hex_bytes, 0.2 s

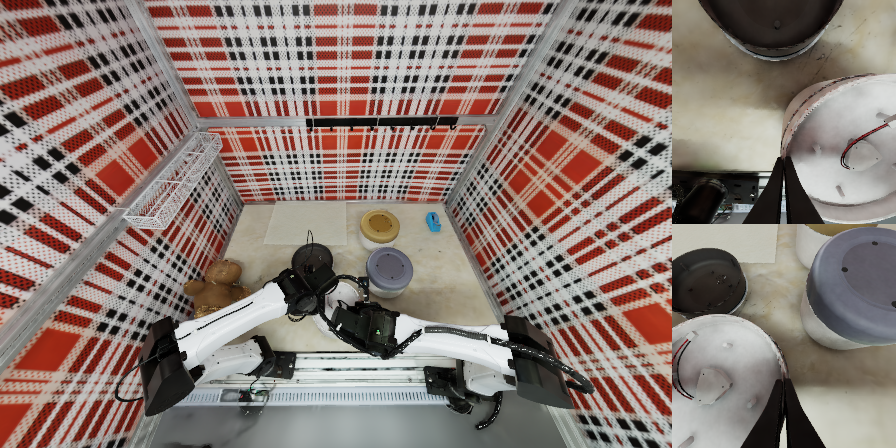R 77 682 220, -1 75 66, 100 -1 2, 4. L -85 687 216, 2 98 18, 100 -3 3, 4. Camera 796, 0 77 64, 100 1 0

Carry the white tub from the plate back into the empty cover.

7CC807836800800800FFF7EF7FB84B800800800FFF
